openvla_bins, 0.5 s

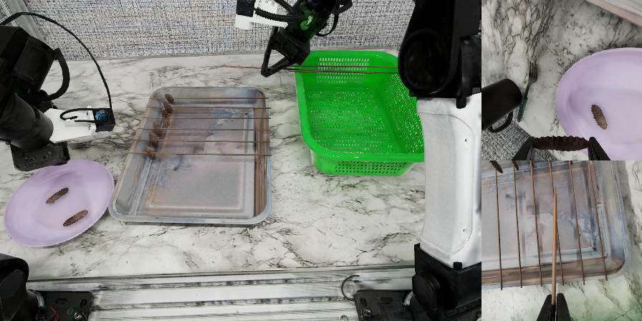R 53 -180 595, -52 57 63, 15 -67 73, 2. L -328 -22 535, -17 23 96, 31 93 -17, 43. Camera 500, -2 -66 -75

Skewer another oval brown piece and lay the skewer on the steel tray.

89 144 122 114 131 134 0 138 109 140 162 148 154 117
